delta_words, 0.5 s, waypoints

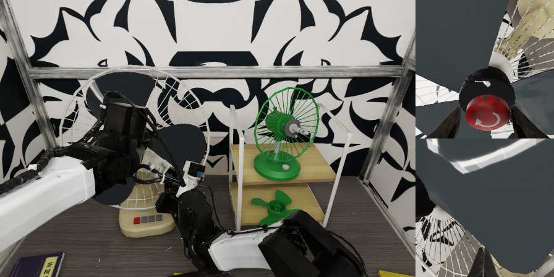R -105 487 571, -41 -5 91, 77 51 38, 0. L -177 357 559, -15 39 91, -59 70 -40, 62. Camera 671, 0 52 85, 100 0 0

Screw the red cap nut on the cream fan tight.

R right 0 tipaway 0 L right 1 down 2 tipaway 0 open 22
